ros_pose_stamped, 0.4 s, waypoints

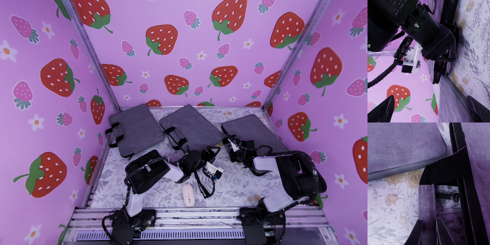R 349 -224 27, 65 25 -72, 35 -94 0, 19. L 283 -109 116, 52 -82 -23, -12 19 -97, 92. Camera -123 63 879, 64 0 -77, -1 -100 -1
right_pose: {position: {x: 0.3486, y: -0.2240, z: 0.0267}, orientation: {x: -0.913, y: -0.165, z: -0.366, w: 0.069}}
right_gripper: {position: 0.0188}
left_pose: {position: {x: 0.2826, y: -0.1092, z: 0.1157}, orientation: {x: -0.218, y: 0.752, z: -0.597, w: 0.173}}
left_gripper: {position: 0.0921}

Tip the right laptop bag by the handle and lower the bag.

right_pose: {position: {x: 0.3553, y: -0.2202, z: 0.0562}, orientation: {x: -0.912, y: -0.161, z: -0.371, w: 0.067}}
right_gripper: {position: 0.0127}
left_pose: {position: {x: 0.2826, y: -0.1092, z: 0.1157}, orientation: {x: -0.217, y: 0.751, z: -0.599, w: 0.173}}
left_gripper: {position: 0.0934}
